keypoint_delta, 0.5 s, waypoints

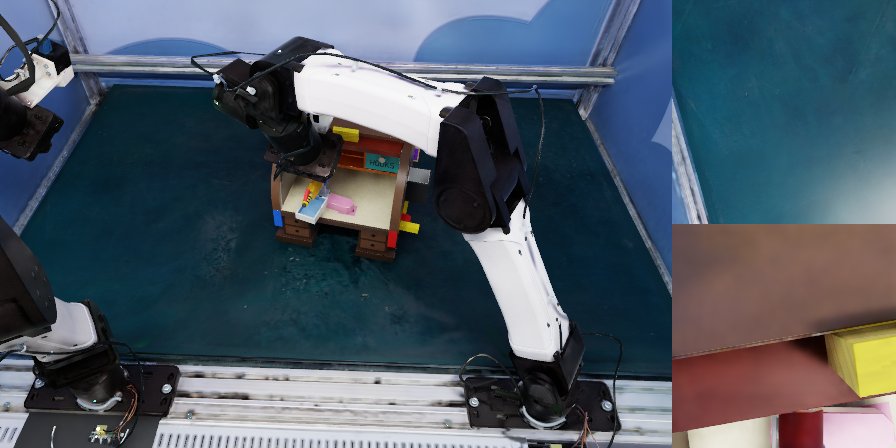R -29 527 599, 21 87 45, 92 -2 -40, 32. L -401 431 541, -4 86 51, 91 24 -33, 0. Camera 686, 0 74 68, 100 0 0

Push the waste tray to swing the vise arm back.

R496495496498501500506500496 L504491499497500502497499502
